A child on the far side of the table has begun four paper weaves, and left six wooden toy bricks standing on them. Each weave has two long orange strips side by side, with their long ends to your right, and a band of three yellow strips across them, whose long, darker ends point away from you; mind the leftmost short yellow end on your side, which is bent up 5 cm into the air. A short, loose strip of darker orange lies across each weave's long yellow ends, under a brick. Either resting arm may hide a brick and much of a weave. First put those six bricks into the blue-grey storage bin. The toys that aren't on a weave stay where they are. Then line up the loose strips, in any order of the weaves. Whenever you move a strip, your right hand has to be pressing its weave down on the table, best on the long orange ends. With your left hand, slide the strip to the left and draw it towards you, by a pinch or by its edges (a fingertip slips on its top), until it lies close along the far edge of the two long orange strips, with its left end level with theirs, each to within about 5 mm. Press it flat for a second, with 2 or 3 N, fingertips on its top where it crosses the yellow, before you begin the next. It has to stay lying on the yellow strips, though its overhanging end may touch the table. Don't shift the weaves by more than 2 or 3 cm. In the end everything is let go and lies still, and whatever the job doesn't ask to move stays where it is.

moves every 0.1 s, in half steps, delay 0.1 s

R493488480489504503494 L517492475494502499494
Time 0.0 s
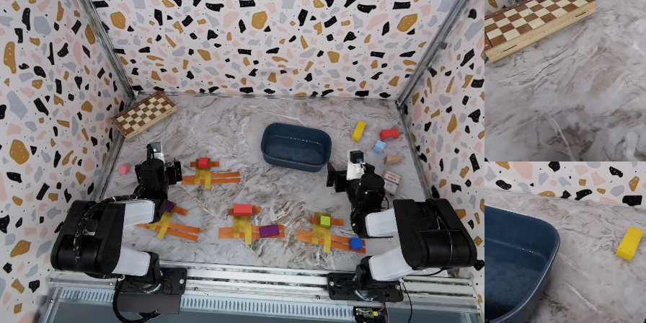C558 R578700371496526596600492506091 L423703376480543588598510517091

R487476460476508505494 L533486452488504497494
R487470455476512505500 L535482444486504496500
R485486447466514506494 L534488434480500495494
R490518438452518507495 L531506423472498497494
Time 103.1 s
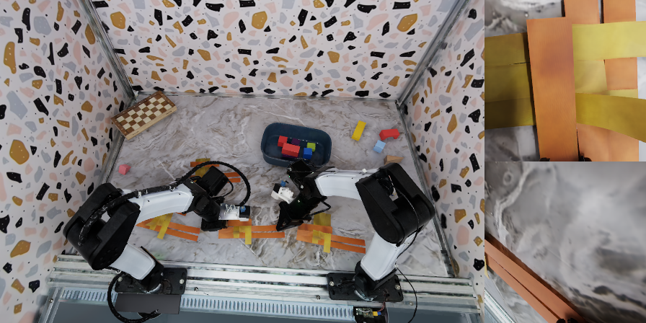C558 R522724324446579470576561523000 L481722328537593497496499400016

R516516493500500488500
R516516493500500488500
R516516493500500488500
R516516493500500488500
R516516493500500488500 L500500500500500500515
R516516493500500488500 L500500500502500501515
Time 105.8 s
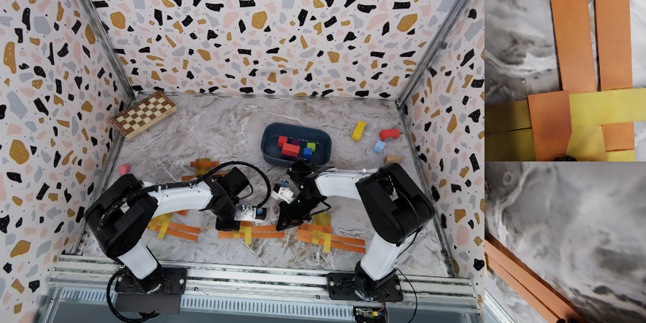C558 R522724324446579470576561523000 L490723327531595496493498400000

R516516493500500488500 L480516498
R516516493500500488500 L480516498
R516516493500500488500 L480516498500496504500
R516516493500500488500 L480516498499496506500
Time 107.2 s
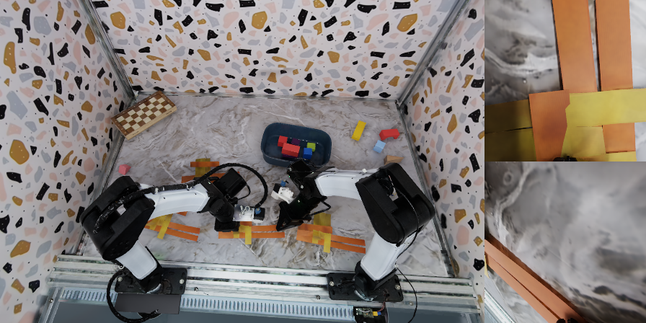C558 R522724324446578470576561523000 L490723327534594497493499400000

R516516493500500488500 L481514496499496509500
R516516493500500488500 L481514496499496509500
R516516493500500488500 L481514496499496509500
R516516493500500488500 L499478509508498495500
R516516493500500488500 L517442522518498481500
R516516493500500488500 L509418519514498488500
R516516493500500488500 L502402517509498493500
R516516493500500488500 L477418507500498504500
R516516493500500488500 L456440500495498509500
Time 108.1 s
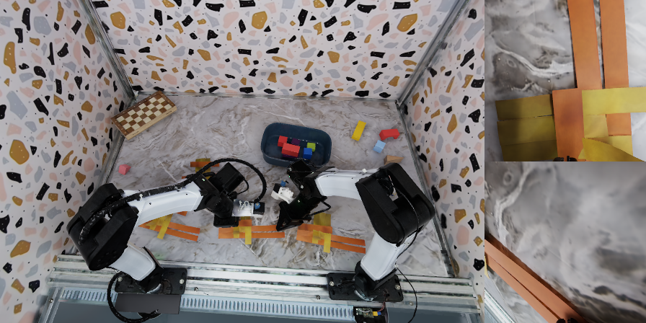C558 R522724324446578470576561523000 L491711330538592503495505400000

R516516493500500488500 L444462488493500512500
R516516493500500488500 L460474488495502509500
R516516493500500488500 L473472491497504505500
R516516493500500488500 L479470497
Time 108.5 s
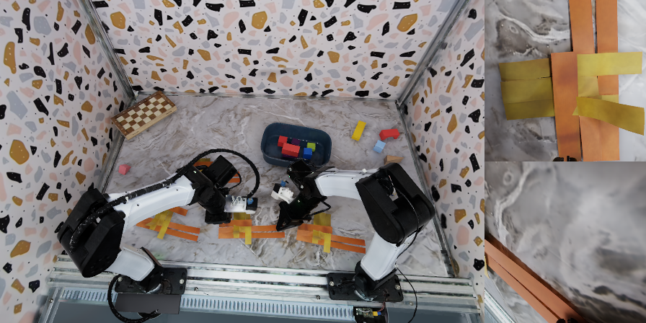C558 R522724324446578470576561523000 L483709328532595498496499400000

R516516493500500488500 L479468499502502501500
R516516493500500488500 L485466503
R516516493500500488500 L487468502
R516516493500500488500 L487470502503504499500
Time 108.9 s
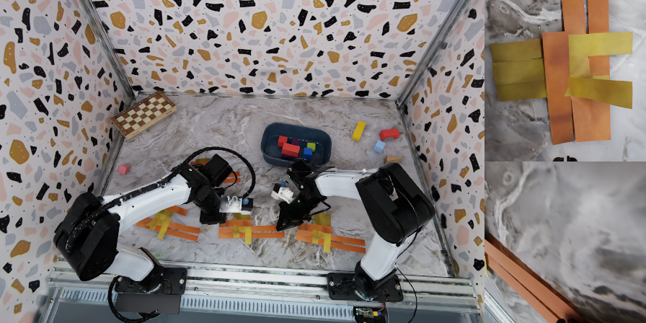C558 R522724324446578470576561523000 L480708328530595497496498400000

R516516493500500488500 L487470502
R516516493500500488500 L489472503501504498500
R516516493500500488500 L495474504
R516516493500500488500 L500474504
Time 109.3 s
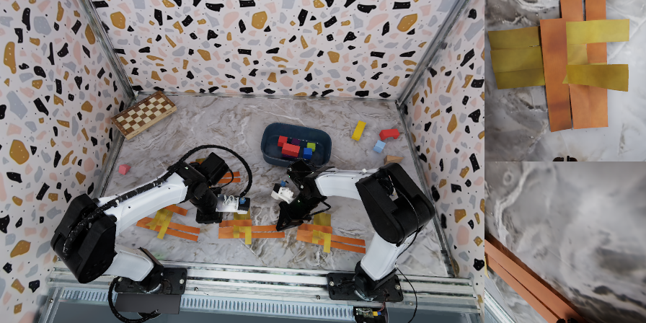C558 R522724324446578470576561523000 L477707327528596496496497400000

R516516493500500488500 L504476505505502496500
R516516493500500488500 L506478506506502494500
R516516493500500488500 L508478507506502494500
R516516493500500488500 L508478507506502494500
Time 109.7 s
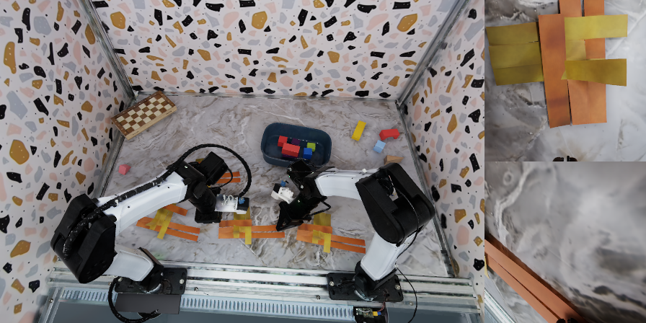C558 R522724324446578470576561523000 L477706327528596496496497400000

R516516493500500488500 L506480506505502496500
R516516493500500488500 L505486503
R516516493500500488500 L503494499
R516516493500500488500
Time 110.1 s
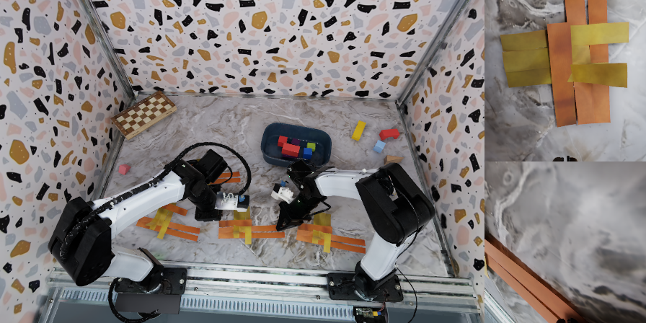C558 R522724324446578470576561523000 L478704328530595498495500400000

R516516493500500488500
R516516493500500488500
R516516493500500488500
R503490499505498499500 L485500505500502500514
R491462507513498510500 L471498511500502500507
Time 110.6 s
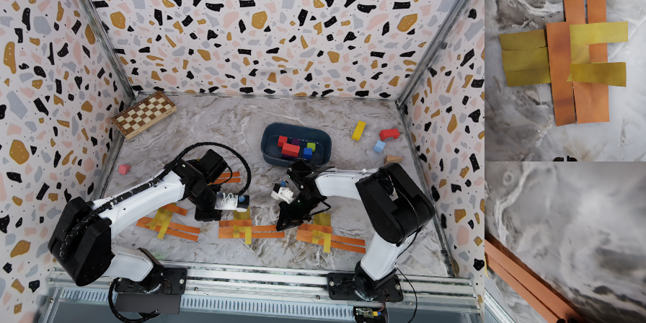C558 R522724324446578470576561523000 L477704328530595498495499400002

R481440512517498519500 L460496513499504502500
R472420528525498521500 L451496513500508504500
R464408541530498524500 L447496511500512504506
R465416540526498522500 L456496507500510504506
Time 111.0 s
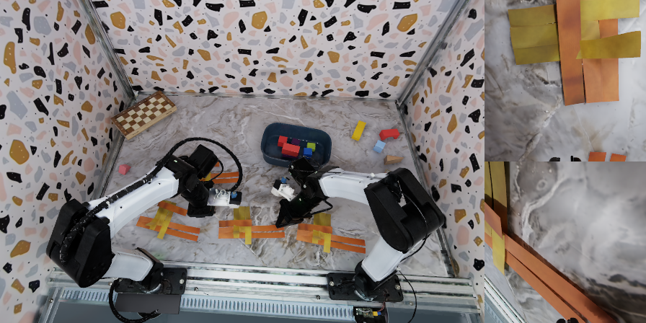C558 R521718326442578476573562528000 L470703332528596498494500400006

R452412527523506516500 L455496506500512504511
R442408508517512510500 L451494508500514504508
R443414502515514506500 L455496509500512504500
R431432506517526503500 L455496509500512504507
